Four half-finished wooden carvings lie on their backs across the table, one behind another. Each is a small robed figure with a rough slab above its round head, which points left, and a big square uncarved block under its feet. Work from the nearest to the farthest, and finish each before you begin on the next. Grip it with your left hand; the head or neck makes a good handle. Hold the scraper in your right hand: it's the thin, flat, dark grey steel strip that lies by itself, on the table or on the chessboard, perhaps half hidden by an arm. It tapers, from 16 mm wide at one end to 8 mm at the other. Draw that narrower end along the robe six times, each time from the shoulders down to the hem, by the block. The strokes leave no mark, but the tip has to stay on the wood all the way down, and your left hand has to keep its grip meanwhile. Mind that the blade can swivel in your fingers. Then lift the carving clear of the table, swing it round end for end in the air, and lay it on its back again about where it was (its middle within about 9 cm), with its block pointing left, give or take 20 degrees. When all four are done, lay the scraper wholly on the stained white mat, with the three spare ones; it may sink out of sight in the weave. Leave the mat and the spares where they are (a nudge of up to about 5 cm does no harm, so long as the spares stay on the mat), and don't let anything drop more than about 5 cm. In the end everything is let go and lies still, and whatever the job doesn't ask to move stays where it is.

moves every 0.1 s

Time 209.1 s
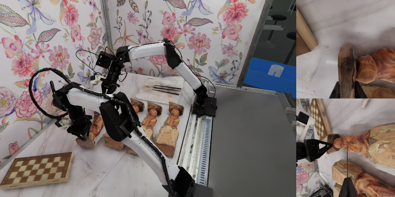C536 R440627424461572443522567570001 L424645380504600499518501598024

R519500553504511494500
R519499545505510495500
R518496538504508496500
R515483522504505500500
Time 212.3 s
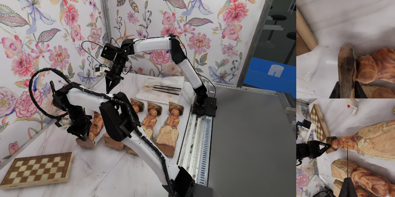C536 R443620429457574448524565572001 L424645380504600499518501598024

R491501464500492503500
R490508468500493501500
R490515467500493500500
R491517466500493500500
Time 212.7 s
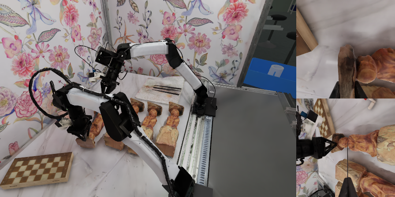C536 R440622417460573444517565574001 L424645380504600499518501598024

R493512474500494501500
R495514488500497499500
R497516502501500497500
R500511515501502497500
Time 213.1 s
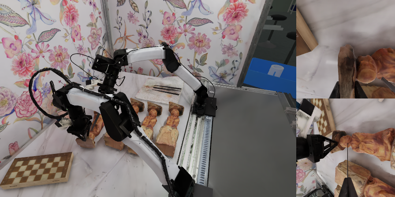C536 R439628411464574443515565574001 L424645380504600499518501598024

R503507523501504497500
R506502535501506497500
R510500545501508496500
R514498554503511495500
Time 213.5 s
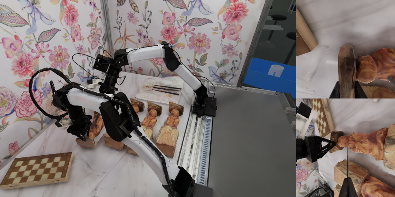C536 R439628416464572441518567572001 L424645380504600499518501598024

R515499558504512494500
R516499556504512494500
R517500553505511494500
R518499545505510495500
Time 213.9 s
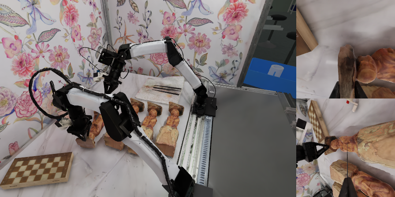C536 R441626431460573445527567569001 L424645380504600499518501598024

R518497538505508496500
R517484522504505500500
R515471509504502504500
R509474493503499505500
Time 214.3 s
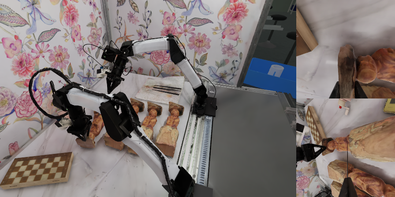C536 R443624435458575449530565570001 L424645380504600499518501598024

R502479478502495506500
R499485475501494505500
R501474486501495504500 L500496501499500501490
R504467504 L500491502497500503490
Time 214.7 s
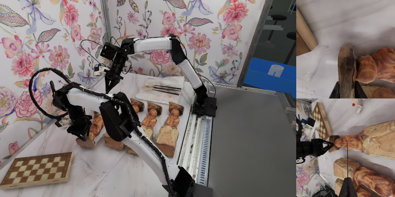C536 R443617428457573447523566572001 L424645380504600498518501598024

R506477512 L500491502497500503490
R514487526502500497500 L496488500497501504490
R522498536503500494500 L491487499498503505490
R525496540504500495500 L488487499498505506490
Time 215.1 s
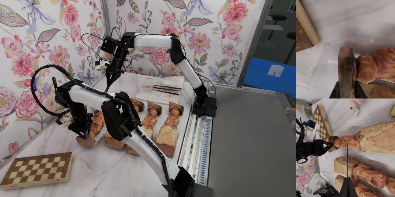C536 R445613435458575449526563573001 L425642381502600495517505598024

R526492542504499497500 L483489498500507507490
R529488541504498499500 L477491496501509508490
R532485541504498499500 L472491495502511509490
R527484529503498501500 L474492495502509508490
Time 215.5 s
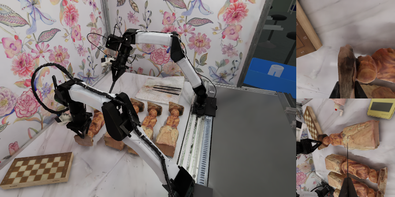C536 R450614448461579453530559574001 L422642381498600494522506597024

R528485529503498500500 L474494495503509508490
R530488531504497499500 L474496495504508507490
R533490537504498498500 L471498495505508507490
R527490530504498499500 L474498495505507506490
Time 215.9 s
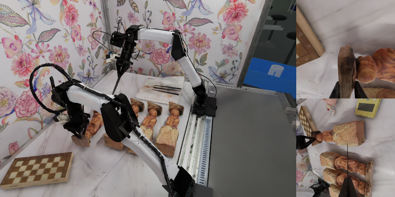C536 R456613458463581455532557576002 L420642380496600495526506596024

R528488531504498500500 L477500496505506505490
R529487529504498500500 L480501497505505504490
R530487529504498500500 L482503497505504503490
R528487528504498500500 L483504498505503502490
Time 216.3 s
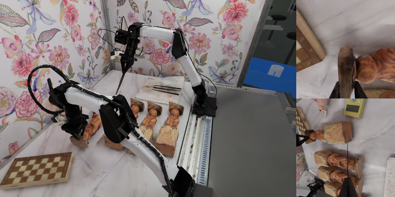C536 R461613468464583458534554577002 L418642379496600497529505596024

R526488525504498500500 L484504498505503502490
R523488519503498500500 L484503498505503502490
R520487514503498501500 L484502498504503503490
R518486512503498501500 L485502498504503503490
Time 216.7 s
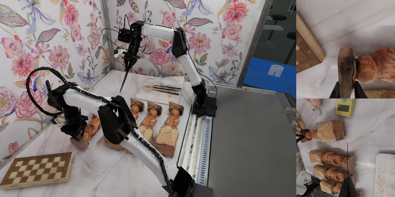C536 R465614474466585460535551579002 L418644379498600498528503596024

R516485511502498502500 L485501498504503503490
R515485510502498502500 L485501498504503503490
R514487510 L485502498504503503490
R514488509 L485502498504503503490
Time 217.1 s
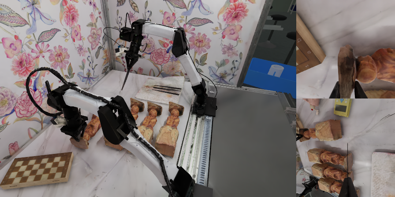C536 R467613477466585460534550579002 L418644379498600499529502596024

R513489508502499501500 L485502498503503503490
R512489506 L487501498503503503490
R510490504 L489498499502502503490
R509490503 L490496499501501504490
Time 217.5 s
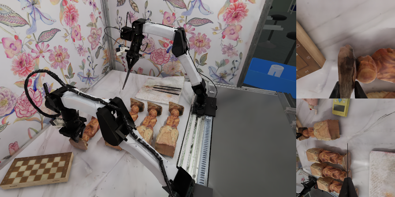C536 R468612478467586461534549580002 L416645379498600501531500595023

R509490503 L491496499501500504490
R509490502 L492496499501500503490
R509491502 L493496499
R508491502 L494496499
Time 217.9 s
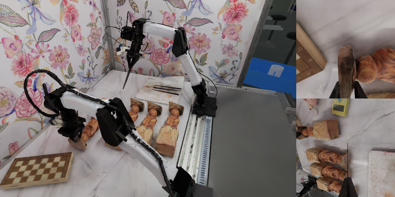C536 R469612479466586461534549580002 L415645378497600501533500595023

R506492500 L496497500
R504495499 L498498501
R502499499 L498498502
R501502499 L498498502
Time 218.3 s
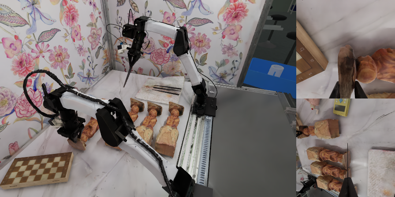C536 R470609479465586462533549581002 L415645378497600501532500595024

R500502499 L498498502
R500502500 L498498502
R499502500 L498498501
L498498501
L498498502
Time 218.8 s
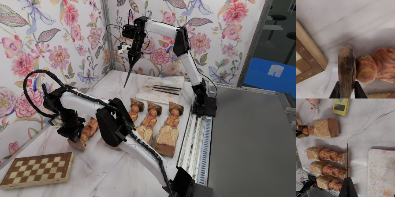C536 R470610479466586462533549581002 L415645378497600501532500595023

L498498502
L498498501
L498498501
L498495501501499502540
L498492501501499502540
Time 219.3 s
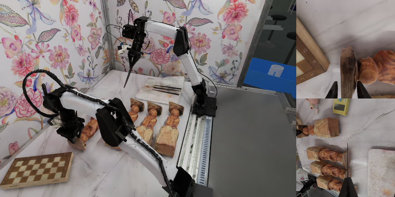C536 R470610479466586462533549581002 L411645376491600499529504596061

L501483502503497502540
L513476508506498499535
L521469516509495498529
L524462519512492498513
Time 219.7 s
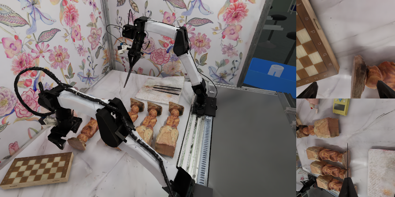C536 R470610479466586462533549581002 L408639374484599499519504598095

L528466523513489496500
L531475527513487494500
L534488532513484491500
L536496536513483489500
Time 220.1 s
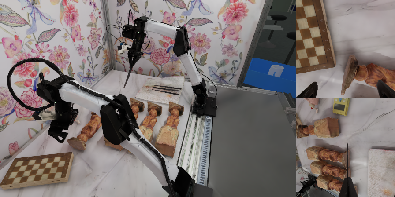C536 R470610479466586462533549581002 L409631376478597503497496600095

L538499539513483489500
L538499539513482489500
L538498537513481488500
L537497536513481489500
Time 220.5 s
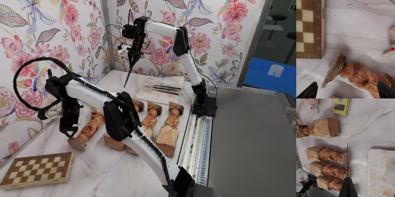C536 R470610479466586462533549581002 L412631383477597506473488596095

L536498535512481489500
L536499535512481489500
L537503535511481489500
L536506534510480489500
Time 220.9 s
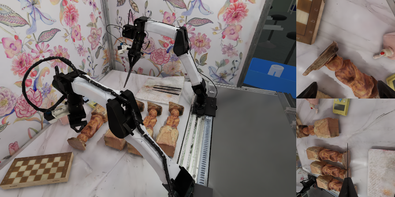C536 R470610479466586462533549581002 L416631390476597509450480584095

L536511533509480488500
L536516531508480487500
L536520530507480487500
L536524530507480487500
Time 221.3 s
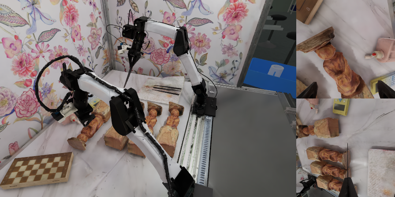C536 R470610479466586462533549581002 L419631396473596511430473566095

L536526530506481487500
L536528527505482486500
L534526522503488487500
L533527520502490487500
